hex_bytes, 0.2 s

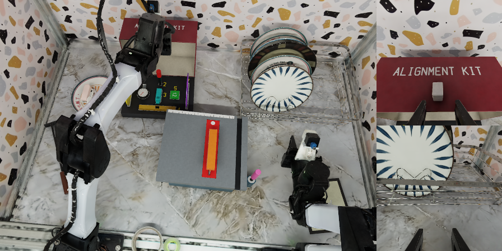R 359 795 330, 16 24 96, 99 -5 -16, 34. L -88 654 630, 5 48 87, 100 -1 -6, 35. Camera 887, 1 90 43, 100 -1 0

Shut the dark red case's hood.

800800800800800800A0882A7F289C7FF7E77FC9F9
